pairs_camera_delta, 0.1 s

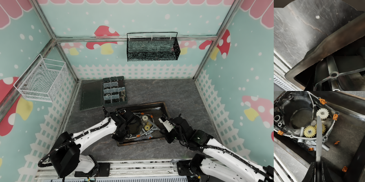R 157 248 758, -52 13 85, 74 -43 52, 11. L -91 299 785, 3 64 77, 46 -69 56, 8. Camera 886, 1 -62 -79

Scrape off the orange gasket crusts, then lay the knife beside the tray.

R: position x=-3 y=-17 z=+5 rotation rx=+5.2 ry=+0.1 rz=+4.4 grip=-11 | L: position x=+0 y=+0 z=+0 rotation rx=+0.0 ry=-0.1 rz=-0.1 grip=-8
